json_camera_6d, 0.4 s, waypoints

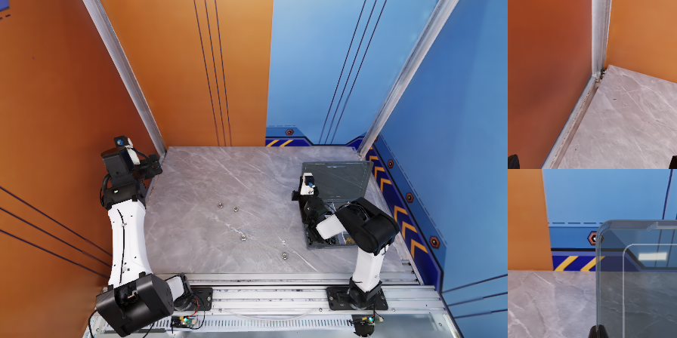R 206 43 900, -2 -79 61, 100 -2 1, 2. L -400 -20 721, -35 -36 87, 92 -29 25, 95. Camera 875, 0 -65 -76
{"right": {"position": [0.206, 0.043, 0.900], "rotation": [0.001, -0.607, -0.795, 1.000, -0.017, 0.014], "gripper": 0.002}, "left": {"position": [-0.400, -0.020, 0.721], "rotation": [-0.160, -0.887, -0.434, 0.925, -0.288, 0.248], "gripper": 0.095}}

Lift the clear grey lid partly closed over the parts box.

{"right": {"position": [0.205, 0.046, 0.892], "rotation": [-0.023, -0.573, -0.819, 1.000, -0.026, -0.010], "gripper": 0.000}, "left": {"position": [-0.400, -0.021, 0.720], "rotation": [-0.160, -0.887, -0.433, 0.925, -0.288, 0.249], "gripper": 0.095}}
